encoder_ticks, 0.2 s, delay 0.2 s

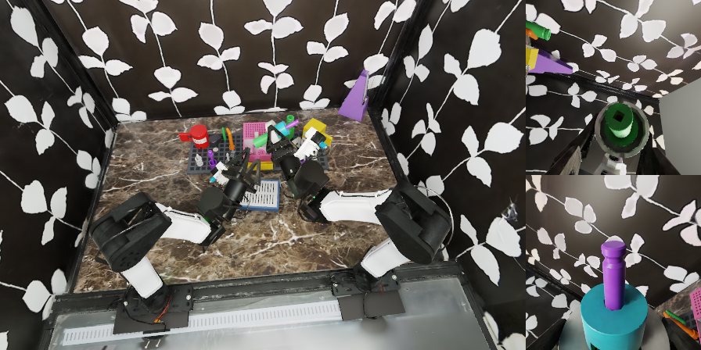R joints 40 84 35 64 26 54, 361 -76 289, 94 27 20, 30 -42 -85, 75. L joints -51 98 32 80 -19 -108, 319 0 245, 83 -51 23, 3 46 89, 54. Camera -160 3 880, 55 -4 -84, -9 -100 -1
2507,3009,2444,2778,2339,2666,75,1469,3160,2415,2961,1836,815,54

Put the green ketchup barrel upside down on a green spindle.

2507,3009,2444,2778,2339,2666,34,1463,3157,2416,2968,1813,808,53
